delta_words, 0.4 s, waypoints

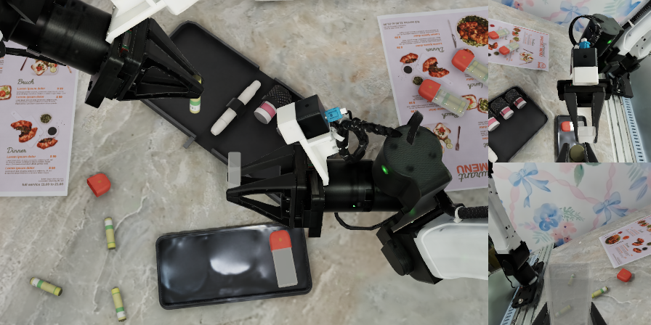R -2 671 232, -100 1 0, 0 44 90, 25. L -52 558 299, 86 47 -19, 0 -37 -93, 9. Camera 850, 0 93 36, 100 0 0

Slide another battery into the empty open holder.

R right 0 tipaway 0 close 25 L right 38 down 17 near 17 tipnear 4 cw 4 tipleft 9 close 9
